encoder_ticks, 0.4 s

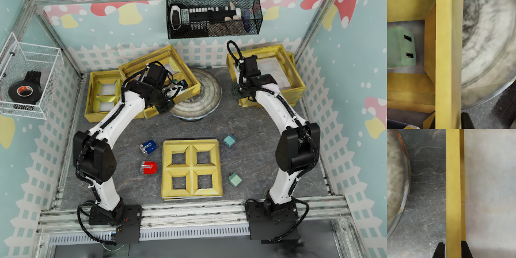R joints 14 107 93 -44 5 0, 467 -207 175, 53 3 -85, 17 -98 7, 9. L joints -27 106 96 -51 3 36, 410 92 180, 39 -26 -88, -84 -49 -22, 14. Camera -121 2 979, 45 -1 -89, -2 -100 0
2207,3261,3108,1543,2107,2054,9,1745,3259,3143,1463,2087,2458,14

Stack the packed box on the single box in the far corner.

2239,3175,3025,1556,1983,1873,8,1795,3300,3212,1439,1993,2300,13
